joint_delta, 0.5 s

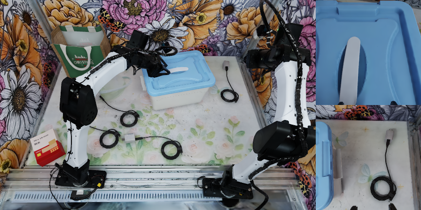R joints -13 96 107 -57 -15 -14, 438 -351 321, 72 11 -68, 14 -99 -1, 28. L joints -25 119 110 -36 37 31, 446 -20 227, 25 -78 -57, -95 -30 -1, 44. Camera -162 -7 844, 55 2 -83, 6 -100 2

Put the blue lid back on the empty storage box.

R500500500500500500501 L508475504498507505501
